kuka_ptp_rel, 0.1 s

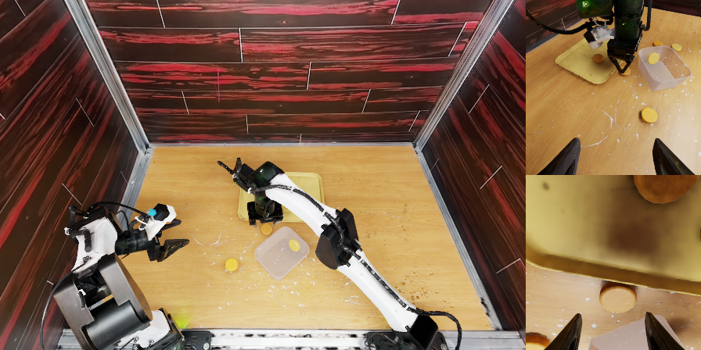R joints 45 159 159 -90 0 36, 348 62 46, -2 -1 -100, 18 -98 0, 57. L joints 34 82 52 -68 62 99, 251 295 171, 43 -77 -47, -87 -49 1, 64. Camera -116 57 885, 62 1 -78, 1 -100 -1

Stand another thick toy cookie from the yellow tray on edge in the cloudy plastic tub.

R: PTP_REL {A1 -0.11, A2 -1.75, A3 -6.82, A4 3.77, A5 0.03, A6 -0.17}
R: GRIP(58.4)
